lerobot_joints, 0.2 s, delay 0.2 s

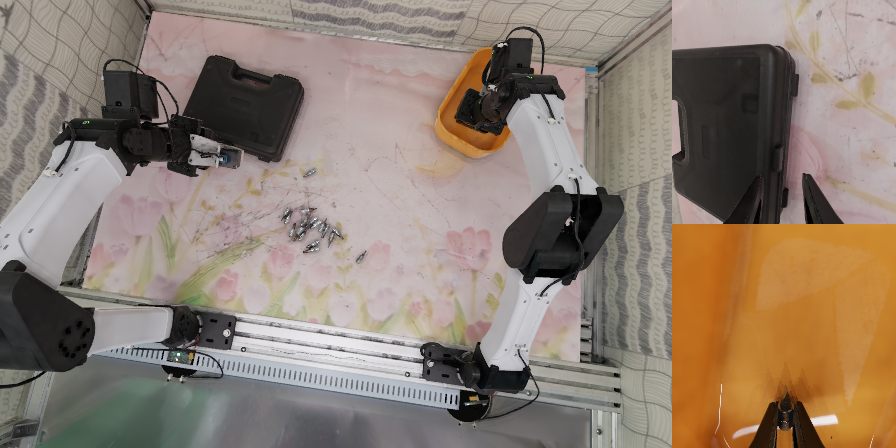R joints 6 141 123 -53 1 19, 552 -254 27, 31 1 -95, -23 -97 -9, 10. L joints 6 93 67 -42 20 101, 370 283 108, 37 -33 -87, -90 8 -42, 30. Camera 140 3 738, 17 2 -99, 14 -99 0
{"right_j1.pos": 5.9, "right_j2.pos": 141.1, "right_j3.pos": 123.4, "right_j4.pos": -53.3, "right_j5.pos": 1.0, "right_j6.pos": 19.3, "right_grip.pos": 11, "left_j1.pos": 5.5, "left_j2.pos": 92.9, "left_j3.pos": 67.2, "left_j4.pos": -42.4, "left_j5.pos": 20.4, "left_j6.pos": 101.0, "left_grip.pos": 33}

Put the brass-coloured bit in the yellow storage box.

{"right_j1.pos": 5.7, "right_j2.pos": 141.6, "right_j3.pos": 123.8, "right_j4.pos": -52.5, "right_j5.pos": 0.2, "right_j6.pos": 19.9, "right_grip.pos": 31, "left_j1.pos": 5.5, "left_j2.pos": 92.9, "left_j3.pos": 67.2, "left_j4.pos": -42.4, "left_j5.pos": 20.4, "left_j6.pos": 101.0, "left_grip.pos": 34}
